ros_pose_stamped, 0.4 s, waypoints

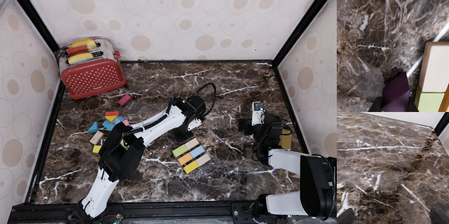R 376 -343 63, 86 -12 -49, -3 -98 19, 93. L 299 -19 35, 1 -1 -100, -86 -51 0, 29. Camera -13 44 836, 48 -2 -88, -2 -100 1
right_pose: {position: {x: 0.3763, y: -0.3425, z: 0.0626}, orientation: {x: 0.862, y: 0.035, z: 0.497, w: 0.088}}
right_gripper: {position: 0.0925}
left_pose: {position: {x: 0.2986, y: -0.0190, z: 0.0354}, orientation: {x: 0.868, y: -0.496, z: 0.005, w: 0.003}}
left_gripper: {position: 0.0289}

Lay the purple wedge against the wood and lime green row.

right_pose: {position: {x: 0.3763, y: -0.3426, z: 0.0626}, orientation: {x: 0.862, y: 0.035, z: 0.498, w: 0.087}}
right_gripper: {position: 0.0926}
left_pose: {position: {x: 0.2802, y: -0.0350, z: 0.0344}, orientation: {x: 0.867, y: -0.497, z: 0.005, w: 0.001}}
left_gripper: {position: 0.0179}
